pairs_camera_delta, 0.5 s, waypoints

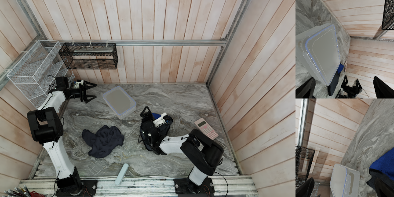R 13 90 875, 0 -66 75, 38 69 61, 95. L -343 -48 945, 84 -15 53, 28 -72 -64, 96. Camera 890, 0 -63 -78

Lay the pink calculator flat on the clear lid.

R: position x=+61 y=+10 z=-4 rotation rx=-1.7 ry=+2.0 rz=-18.7 grip=+1 | L: position x=+0 y=+27 z=-15 rotation rx=-3.9 ry=-5.2 rz=+2.2 grip=+1
